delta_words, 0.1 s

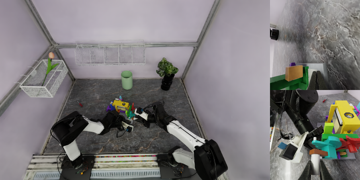R 16 734 344, -84 50 20, 24 0 97, 18. L -43 853 377, 74 57 35, -24 71 -66, 0. Camera 878, 0 77 63, 100 0 0

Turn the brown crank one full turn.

R left 2 up 1 away 1 tipaway 1 open 7 L left 11 up 12 near 1 tipnear 1 ccw 1 tipleft 1
